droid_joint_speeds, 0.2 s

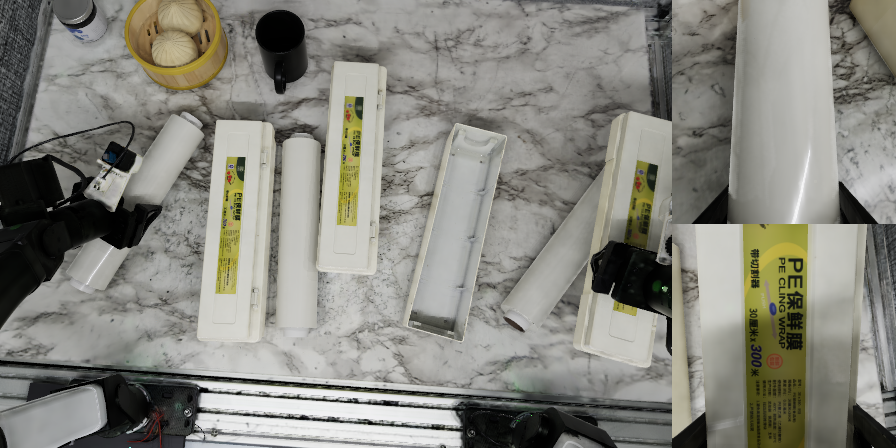R joints -20 68 57 -60 -3 -8, 241 -384 154, 33 -7 -94, -22 -98 0, 83. L joints 18 88 38 -14 23 37, 318 337 32, 49 -25 -83, -43 -90 2, 62. Camera 143 -1 780, 21 2 -98, 7 -100 0

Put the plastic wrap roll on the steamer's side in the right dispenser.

[0.00, 0.00, 0.00, 0.00, 0.00, 0.00, 0.25, -0.01, -0.30, 0.36, -0.66, 0.01, 0.02, 0.52]
